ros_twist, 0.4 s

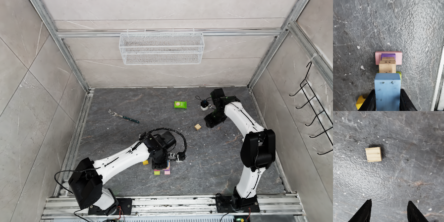R 397 -222 102, 13 8 -99, 53 -85 0, 48. L 176 53 107, 0 -17 -99, -100 1 0, 28. Camera -86 39 964, 55 -1 -83, -2 -100 0

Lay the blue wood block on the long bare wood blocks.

right_twist: {linear: {x: 0.000, y: 0.000, z: 0.000}, angular: {x: 0.00, y: 0.00, z: 0.00}}
right_gripper: {position: 0.049}
left_twist: {linear: {x: 0.001, y: -0.001, z: 0.001}, angular: {x: 0.00, y: 0.00, z: 0.00}}
left_gripper: {position: 0.007}
